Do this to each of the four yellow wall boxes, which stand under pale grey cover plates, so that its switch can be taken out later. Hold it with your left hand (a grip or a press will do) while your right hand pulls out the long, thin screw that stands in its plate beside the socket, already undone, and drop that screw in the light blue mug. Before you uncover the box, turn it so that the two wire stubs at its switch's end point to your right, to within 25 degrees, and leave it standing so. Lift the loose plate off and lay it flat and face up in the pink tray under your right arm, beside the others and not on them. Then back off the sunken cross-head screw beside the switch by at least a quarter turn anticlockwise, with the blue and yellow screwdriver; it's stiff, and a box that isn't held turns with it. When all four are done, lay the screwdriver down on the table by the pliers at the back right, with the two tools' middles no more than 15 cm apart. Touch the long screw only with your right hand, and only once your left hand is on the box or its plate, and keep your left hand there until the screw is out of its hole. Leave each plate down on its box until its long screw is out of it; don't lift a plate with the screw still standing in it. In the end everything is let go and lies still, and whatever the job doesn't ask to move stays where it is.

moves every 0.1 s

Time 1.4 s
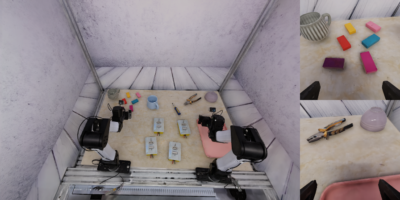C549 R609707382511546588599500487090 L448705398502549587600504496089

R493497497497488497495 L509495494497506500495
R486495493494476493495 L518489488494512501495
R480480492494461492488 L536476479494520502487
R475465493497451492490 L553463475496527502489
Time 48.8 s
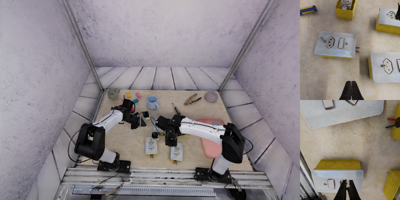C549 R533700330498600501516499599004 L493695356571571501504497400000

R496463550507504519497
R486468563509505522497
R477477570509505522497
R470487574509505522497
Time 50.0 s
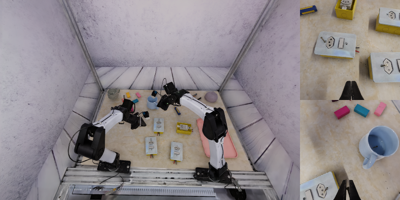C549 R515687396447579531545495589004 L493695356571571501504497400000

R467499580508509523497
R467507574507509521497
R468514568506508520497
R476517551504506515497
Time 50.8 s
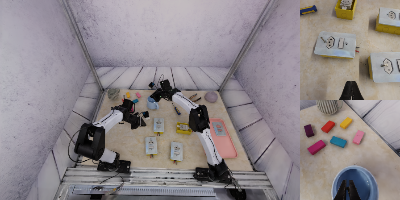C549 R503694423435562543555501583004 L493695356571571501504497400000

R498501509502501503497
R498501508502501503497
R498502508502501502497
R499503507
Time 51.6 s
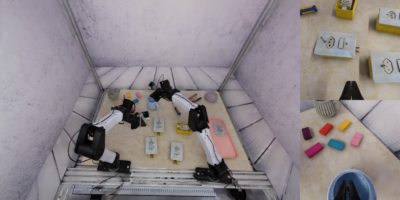C549 R503695425434560544556501583004 L493695356571571501504497400000

hold
hold
hold
R500499499500500500522
R500499499500500500522
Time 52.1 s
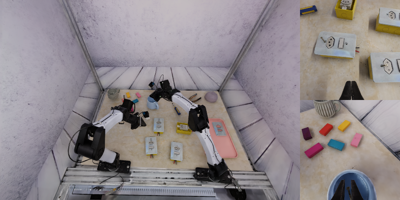C549 R503694426434560544556501583016 L493695356571571501504497400000

R500499499500500500516
hold
hold
hold
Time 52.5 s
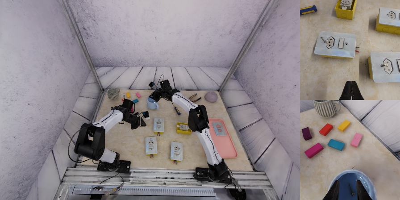C549 R503694426434560544556501583024 L493695356571571501504497400000

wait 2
R508491491496506499500
R515484482492512497500
R525478459486520494512
R532466442484525493512
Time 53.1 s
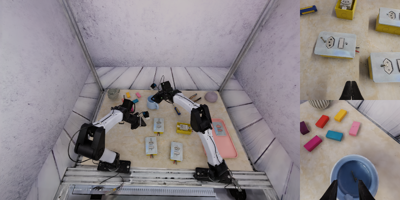C549 R509696419442568544566507575032 L493695356571571501504497400000

R534472426483527492514
R532484421482527491508
R534504420480527489512
R538519421478528488508
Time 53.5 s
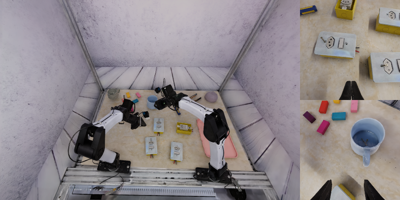C549 R516689393457579542581514557048 L493695356571571501504497400000

R541524420477529487512
R541519419478529487508
R540512420479528488512
R540509420480528489508
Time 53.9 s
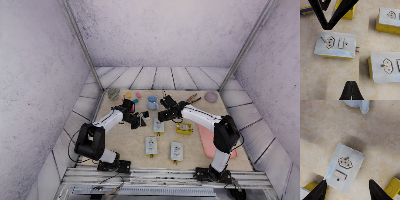C549 R525695368474591531594516532063 L493695356571571501504497400000

R542511418479528488512
R543512417478529487508
R543513416478528486512
R544512416478527485508
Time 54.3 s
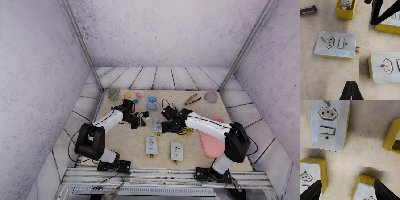C549 R533698343487598516599512505078 L493695356571571501504497400000

R542511422480524486511
R538510428482521487507
R530508445487515489506
R524505459491509491500
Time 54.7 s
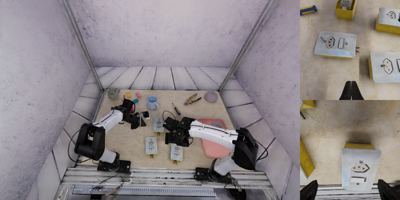C549 R540701324497600502599504487088 L493695356571571501504497400000

R518502476494505493500
R515500485497502495500
R513500490498501495500
R513500490498500495500
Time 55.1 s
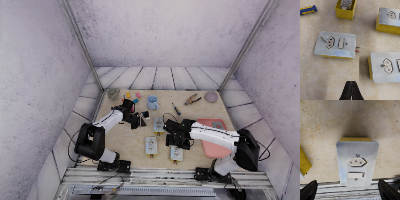C549 R541701321497600500599503483089 L493695356571571501504497400000

R512499491498499495500
R512499491498499495500
R511499493498499495500
R509500495499499496500
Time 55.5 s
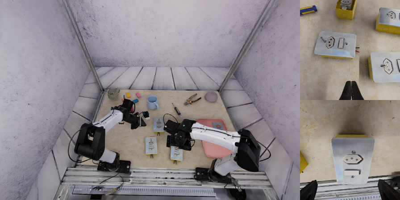C549 R543701320500600498599500483089 L493695356571571501504497400000

R506500498500499497500
R504500499
R502500501
R501500502
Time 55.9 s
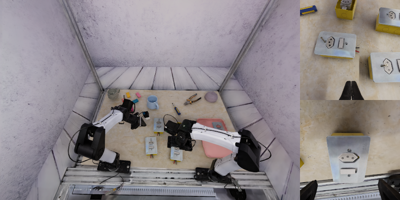C549 R544701319502600498599498484089 L493695356571571501504497400000

R500500502
hold
hold
hold
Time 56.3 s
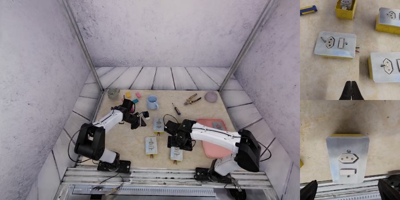C549 R544701319502600499599498484089 L493695356571571501504497400000

hold
R495508502501500502500
R492517504502499504500
R493525503502499503500
R493529503501499503500
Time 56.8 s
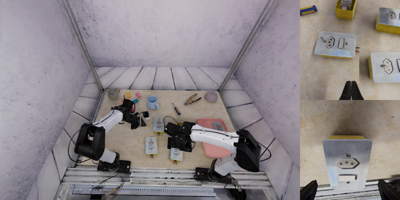C549 R544706319501600499599499484089 L493695356571571501504497400000

R496528502500499501500
R499527500499500499500
R499519500
R497510501
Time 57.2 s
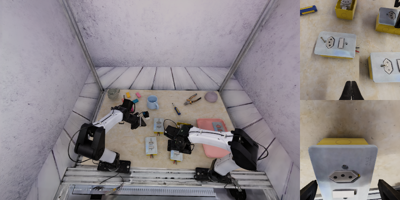C549 R545712318502600498599497484089 L493695356571571501504497400000

R496505502
R496504502
R497504501
R498504501
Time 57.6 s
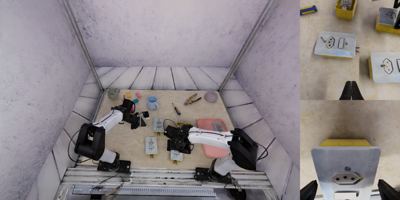C549 R545713319502600499599498484089 L493695356571571501504497400000

R498503500
R499502500
hold
hold
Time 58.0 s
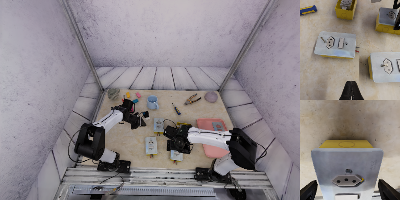C549 R544713319502600499599498485089 L493695356571571501504497400000

hold
hold
R500500500499500500474
R500500500500500500474
R500500500500500500486
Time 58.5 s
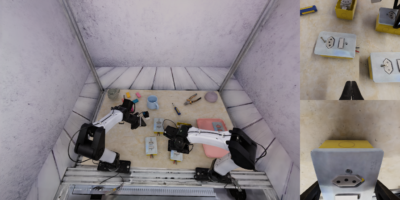C549 R544713319502600499599498485076 L493695356571571501504497400000

R500500500500500500488
R500500500500500500488
R500500500500500500488
R500500500500498500490
R500500500500496500490
R500500500500484500490
R500500500500472500490
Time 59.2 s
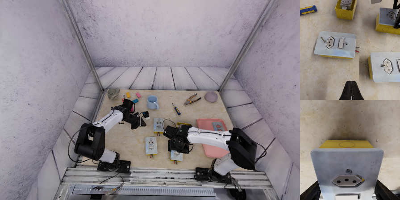C549 R544713319502600499600498491076 L493695356571571501504497400000

R500500499500458500490
R499500499499448501490
R499500499499442501490
R499500499499439501490
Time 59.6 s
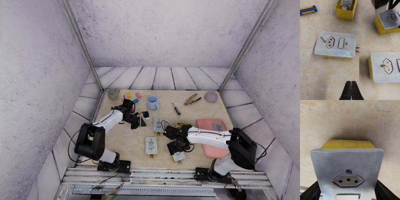C549 R545713319503600500593498536075 L493695356571571501504497400000

R499500499499438501490
R499500499499437501490
R499500499499437501490
R500500499499437501490
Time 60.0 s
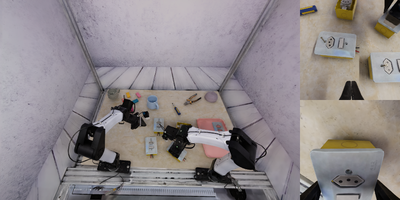C549 R545713320503600501558498582075 L493695356571571501504497400000

R500500499499443501490
R500500499499448501490
R500500499499463501490
R500500499499475501490
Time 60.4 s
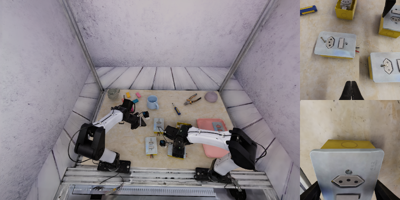C549 R545713321502600501516498599075 L493695356571571501504497400000

R500500499499486501490
R500500499499492501490
R500500499499496501490
hold
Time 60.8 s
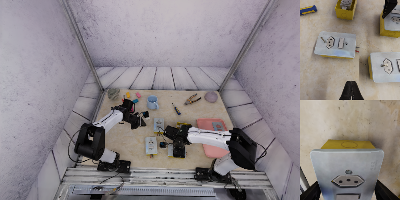C549 R545713321502600502507498600075 L493695356571571501504497400000

hold
hold
hold
R504491495498501499490
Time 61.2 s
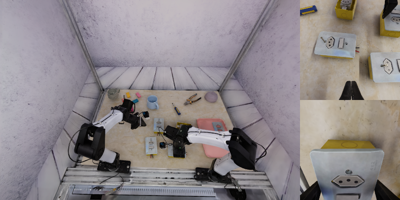C549 R545713321502600502506498600075 L493695356571571501504497400000

R508481492497501497490
R513468493497505496490
R515457496498508497490
R531455504500521500490
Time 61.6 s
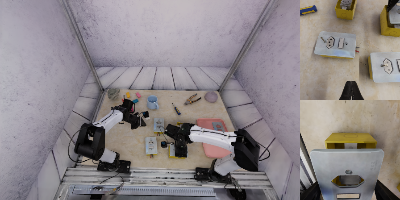C549 R548706319504600499509500600075 L493695356571571501504497400000

R550458508501533500490
R571475511501541500490
R579491510500543499490
R584506508499543498490
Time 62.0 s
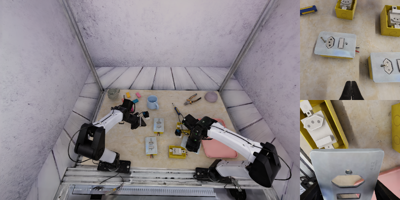C549 R569698324500600501550499587075 L493695356571571501504497400000

R582510510499541498490
R581509513501541499490
R581507516502540499490
R581506518503540498490
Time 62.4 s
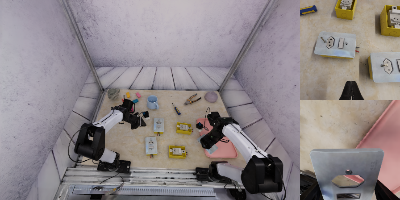C549 R597702327500600499587500549075 L493695356571571501504497400000

R582507519503541498490
R583510520503540497490
R586509525505539496490
R574517525506524494490
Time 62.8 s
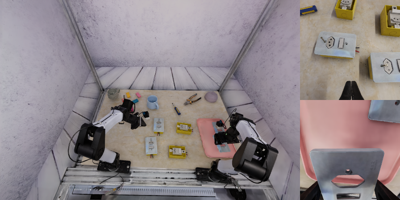C549 R622707329499600498600502505075 L493695356571571501504497400000

R562527522506510494490
R540531514504502495490
R525530510502500496490
R511526503500500498490
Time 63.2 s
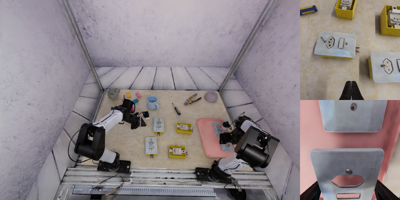C549 R632717332500600500600500499075 L493695356571571501504497400000

R505523498498501499490
R504514498
R505507499
R506502500
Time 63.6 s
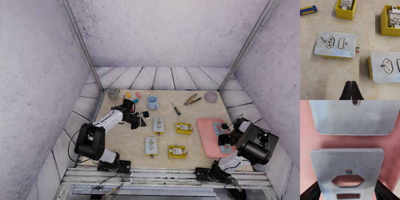C549 R632722332499600499600501499075 L493695356571571501504497400000

R505501499
R504501498
R504501498
R503501498
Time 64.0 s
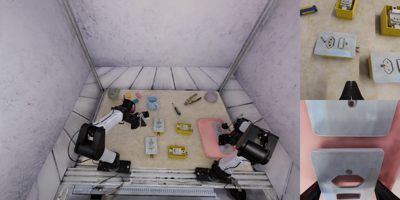C549 R633722332500600499600500499075 L493695356571571501504497400000

R502501498
hold
hold
hold
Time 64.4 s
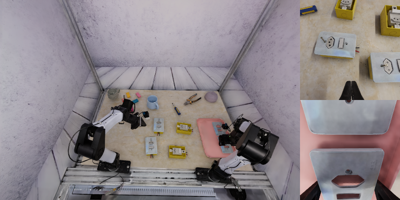C549 R633722332501600498600499499075 L493695356571571501504497400000

hold
hold
R500499501501501500514 L497497486498499500500
R500499501501500500508 L494494473497499501500
R500499501501500500505 L488494448496499501500
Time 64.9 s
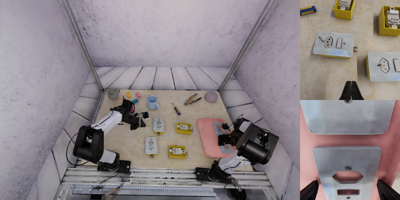C549 R633722332501600498600499498084 L492693353571571501505497400000

L483497429494498502500
R495486497499499502500 L481504424493494504500
R491474493497498504500 L479509429493490505500
R485451496500490507500 L496518441495489503500
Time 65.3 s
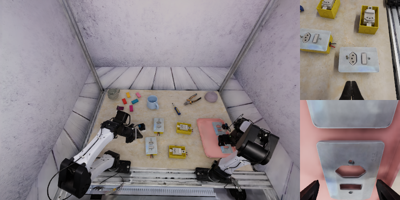C549 R632719330499600496600501499083 L488691331571570504507498400000

R481433502505483510500 L512526451497490501500
R462428506509473515491 L530531472498493501500
R442431504511466519491 L540528499500490500500
R421455506511463521489 L537520513502491499500
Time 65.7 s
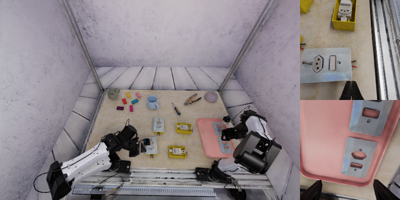C549 R626699335491599505597508521073 L495701315568573497502494400000

R409474511512462520493 L531513513504494498500
R404488513512463520491 L520502513505496495500
R404495512512464520494 L513496511505496495500
R406495512512465520492 L507495510505496495500
